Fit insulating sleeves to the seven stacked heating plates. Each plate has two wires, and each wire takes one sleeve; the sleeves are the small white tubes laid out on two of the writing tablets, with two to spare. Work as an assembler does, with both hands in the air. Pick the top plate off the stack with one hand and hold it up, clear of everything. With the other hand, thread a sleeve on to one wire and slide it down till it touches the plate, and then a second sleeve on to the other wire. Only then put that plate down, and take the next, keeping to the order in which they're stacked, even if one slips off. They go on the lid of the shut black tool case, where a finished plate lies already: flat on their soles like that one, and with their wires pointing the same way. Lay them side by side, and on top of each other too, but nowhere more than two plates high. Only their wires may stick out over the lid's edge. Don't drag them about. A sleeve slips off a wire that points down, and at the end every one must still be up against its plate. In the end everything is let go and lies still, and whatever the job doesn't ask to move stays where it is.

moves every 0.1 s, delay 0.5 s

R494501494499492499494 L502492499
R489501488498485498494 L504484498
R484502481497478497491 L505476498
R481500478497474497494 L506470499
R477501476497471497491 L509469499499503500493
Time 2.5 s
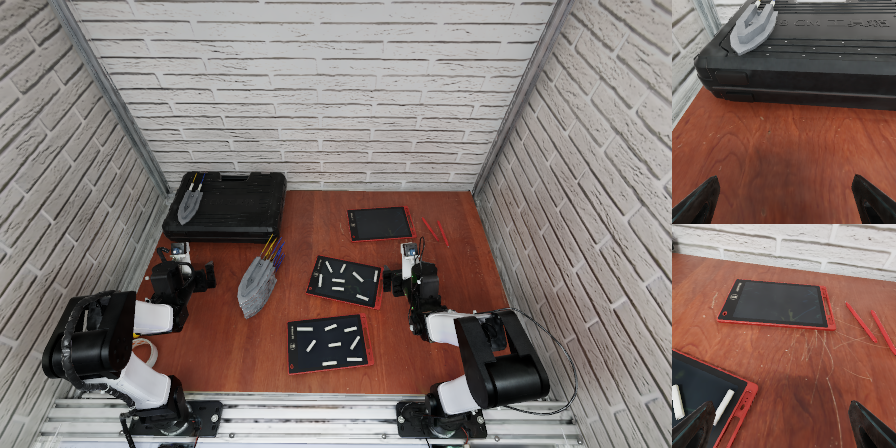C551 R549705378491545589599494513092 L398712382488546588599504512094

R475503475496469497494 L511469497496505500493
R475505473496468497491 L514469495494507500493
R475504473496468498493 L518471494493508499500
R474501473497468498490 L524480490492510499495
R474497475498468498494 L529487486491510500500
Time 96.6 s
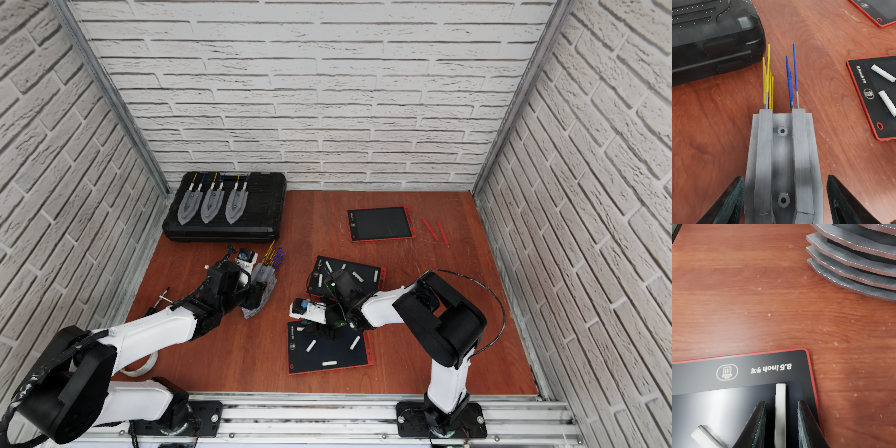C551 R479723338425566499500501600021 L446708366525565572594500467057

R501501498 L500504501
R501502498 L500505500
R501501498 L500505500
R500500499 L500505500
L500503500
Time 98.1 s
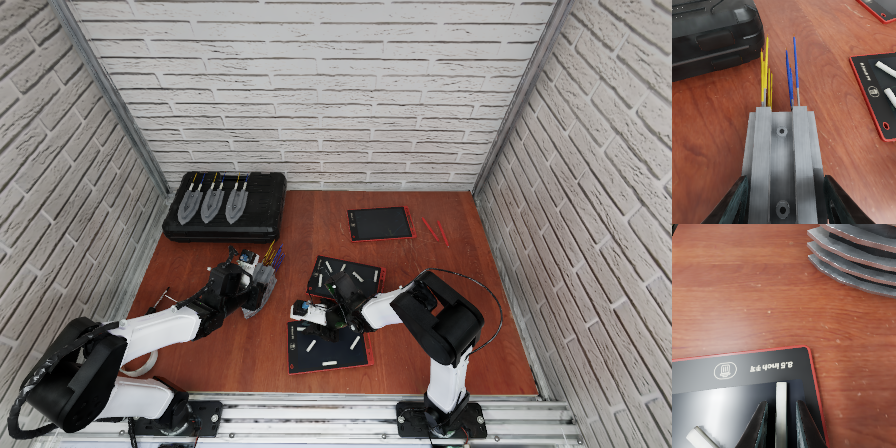C551 R480724337424566500500501600014 L446711367525565572594500467046

R501496500 L500490500
R502488500 L500480500
R502481500500500498496 L500475499500506500490
R502474501 L501471499501513499490
R501465505501499499496 L502469499503519497490
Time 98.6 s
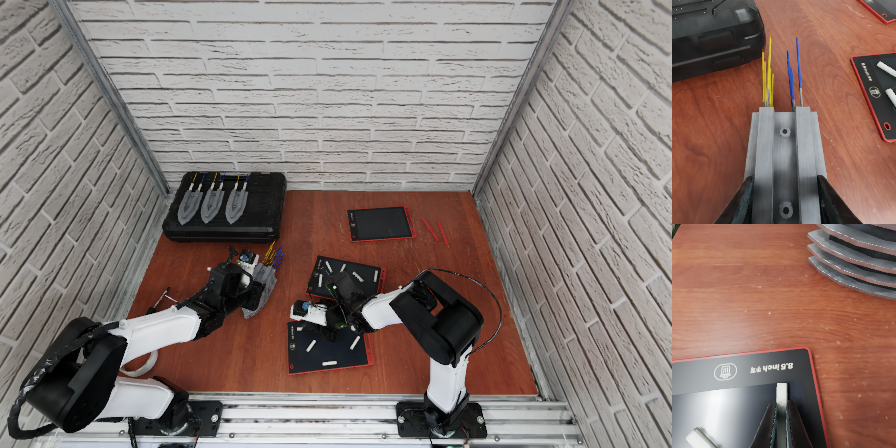C551 R479724338424565500500500600005 L446711367524565572595501467042

R501459509503498499496 L505469497504524497490
R505457511503498499496 L509469493505529496490
R510457511502497498496 L511469491506531496490
R515459513501498498496 L511469489506532496490
R517459512501497498496 L512469487507533495490
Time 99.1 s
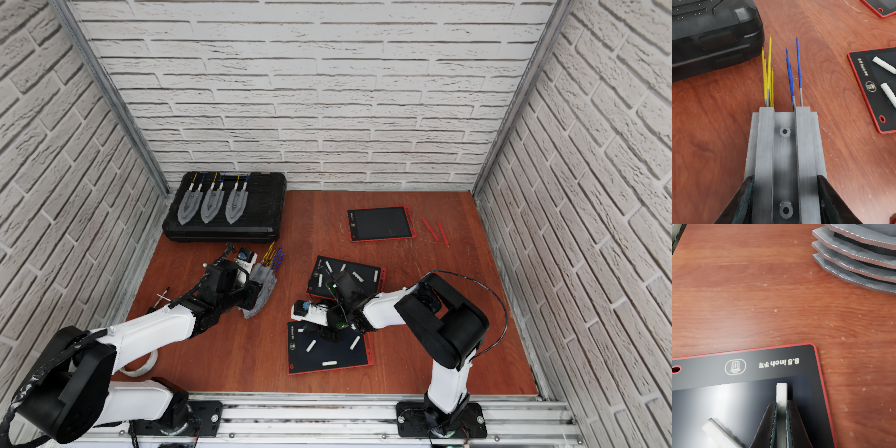C551 R480720337426567498500503600005 L443707365529568567592500460042

R519460511501496498496 L512470485507534495490
R520459511501496498496 L511471482507534495490
R521459512501495498496 L511473480507534495490
R521459512500495498496 L510476478506534494490
R519462509500495499496 L509480477504534494490
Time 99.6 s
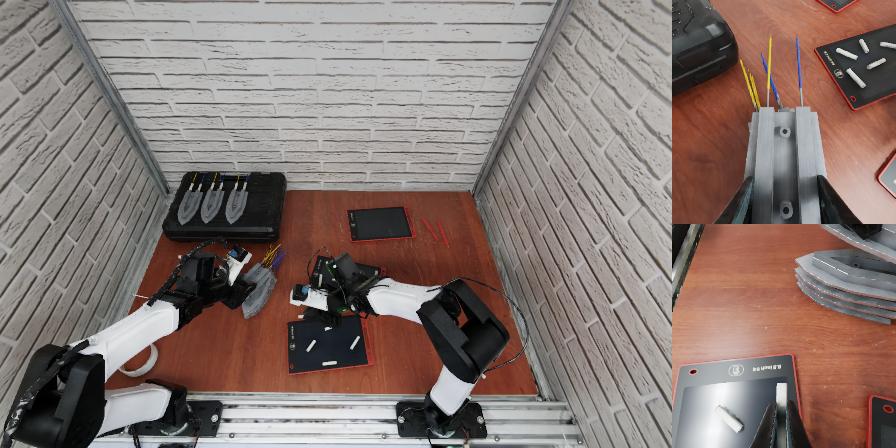C551 R483707343427569498499502600005 L442702362549567555576497435042

R517466507500495499496 L509482475503534494490
R513472503499495498496 L509481474503534493490
R509475503499496498496 L508480472503532492490
R505482501498496499496 L508482476503525492490
R501488500498497499496 L508482475502523492490
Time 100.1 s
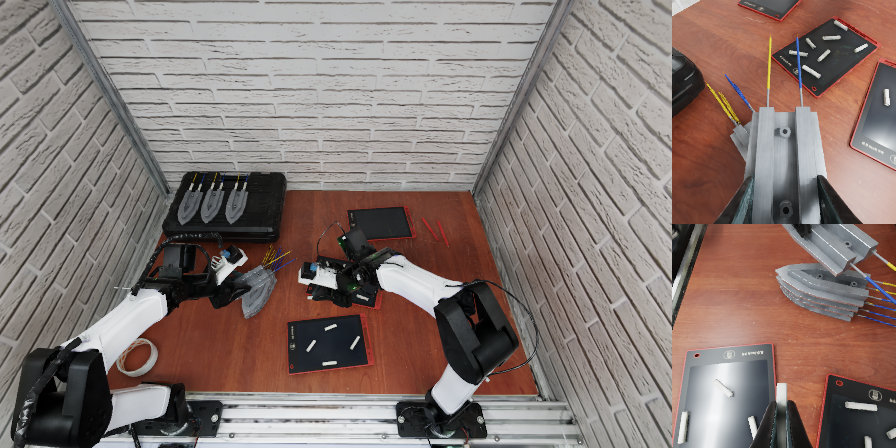C551 R489694351429570498498500600005 L441697358567565537551498414042

R499490500498498499496 L508482476501522492490
R497489501 L506481479501520491490
R495488501 L506482483500515491490
R494489501 L507483484499509491490
R495491500 L509483487499505491490
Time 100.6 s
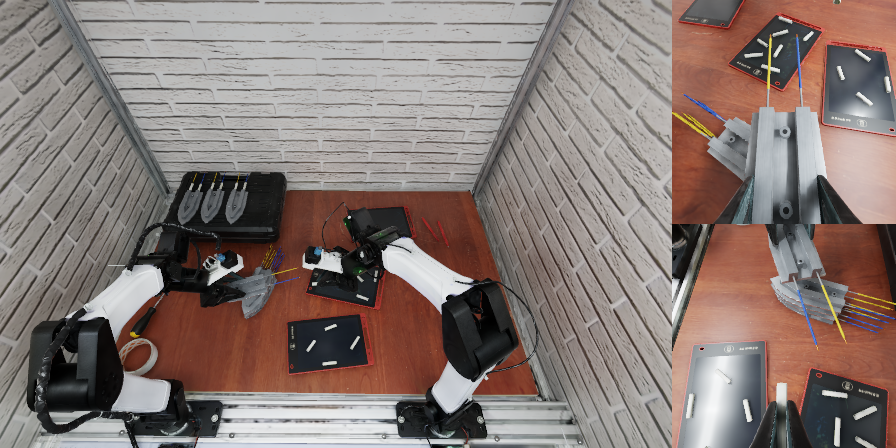C551 R491688353431572496495500600005 L441696353575564518525499403042

R493492499 L508483490499503491490
R492492499 L508483492498502492490
R493492500 L508484492498502492490
R496492501 L507485494498501493490
R498492502 L505488496499500494490
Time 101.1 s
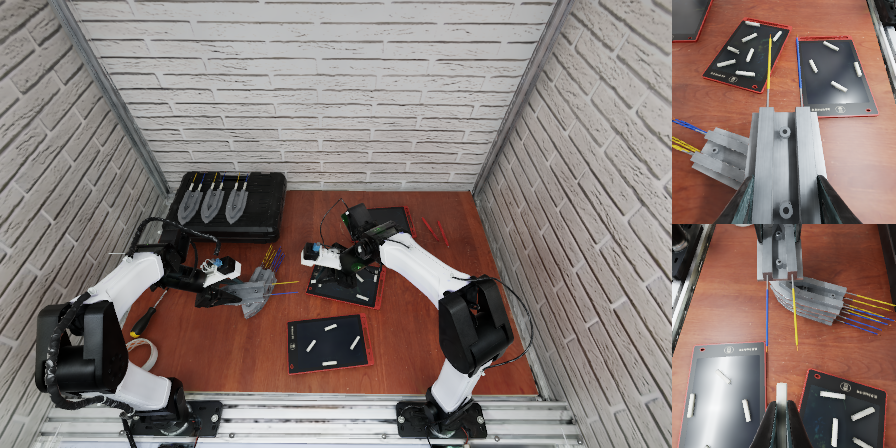C551 R490687354431572495494501600005 L441695350577563507509501400042

R499492502 L504491497499500496490
R499492502 L502494498
R499492502 L500496500
R499494501
R500497500
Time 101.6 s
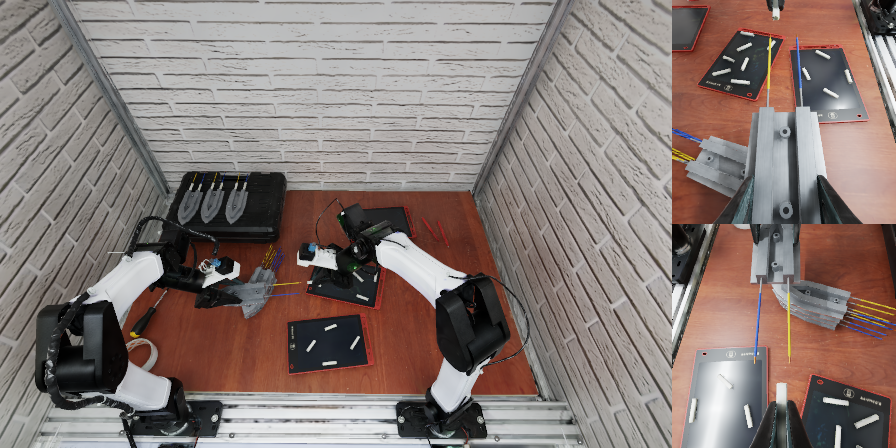C551 R488687353431572494494502600005 L442692349581559505507499400042

hold
hold
hold
hold
R498500500
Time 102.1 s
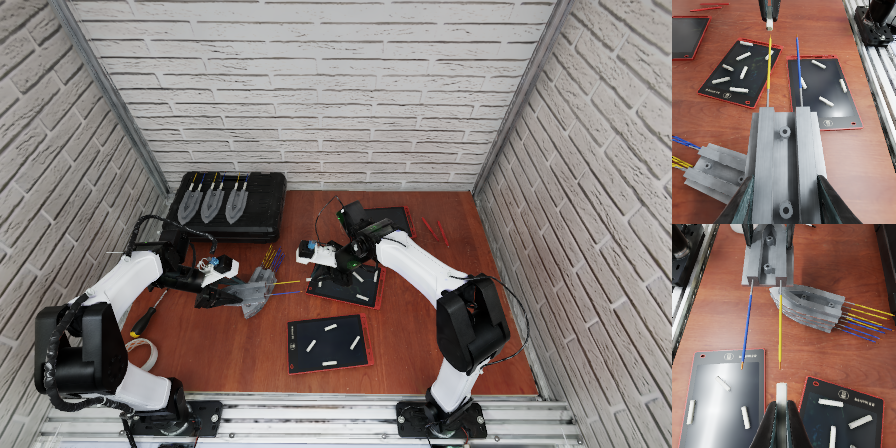C551 R488685354430572495494501600005 L443691348582557505507498400042

R495500500
R493500500
R492500501
R494500503
R496501504
R498500505
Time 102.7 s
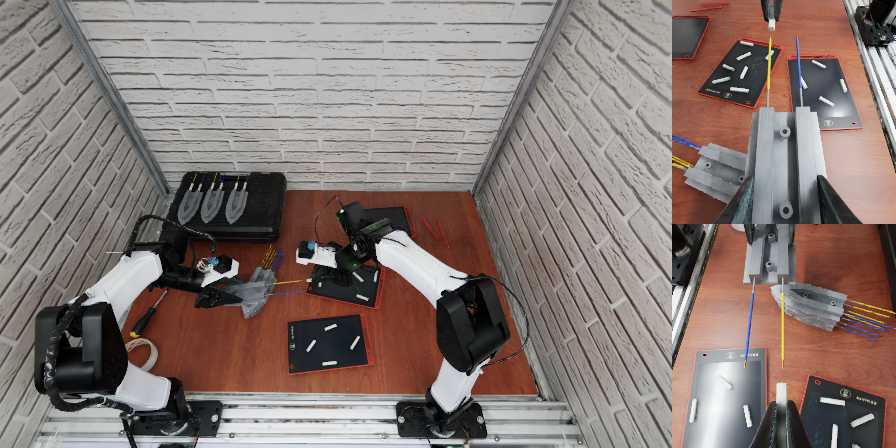C551 R487685354431572495494502600005 L443691348582557505507498400042

R498500504
R498500504
R498500504
R498500503
R499500502
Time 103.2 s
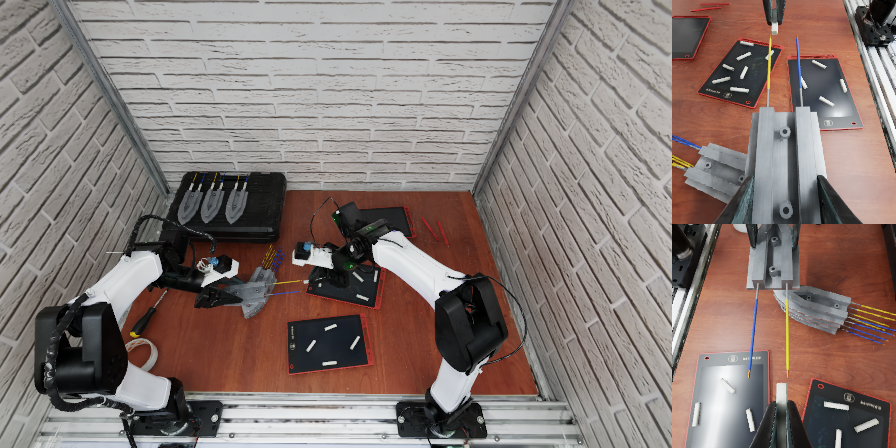C551 R486685353431573494494502600005 L443691348582557505507498400042

hold
hold
hold
hold
R498501500
